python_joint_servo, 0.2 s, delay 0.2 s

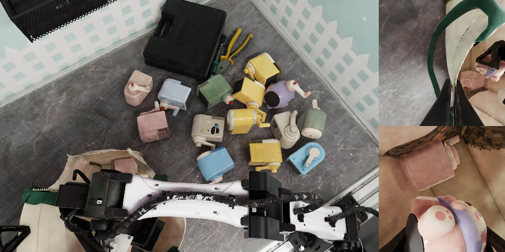R joints 53 140 135 -87 -19 -74, 226 98 104, -30 16 -94, 77 62 -15, 81. L joints 11 105 95 -83 40 39, 342 267 194, 8 -62 -78, -44 -72 53, 3. Camera 160 1 820, 29 -18 -94, -53 -85 0
right.servo_j([0.930, 2.448, 2.358, -1.527, -0.324, -1.300])
right.gripper.move(0.081)
left.servo_j([0.188, 1.830, 1.654, -1.455, 0.692, 0.677])
left.gripper.move(0.003)

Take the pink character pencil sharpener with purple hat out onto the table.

right.servo_j([0.886, 2.368, 2.366, -1.507, -0.310, -1.144])
right.gripper.move(0.075)
left.servo_j([0.188, 1.830, 1.654, -1.456, 0.693, 0.680])
left.gripper.move(0.000)
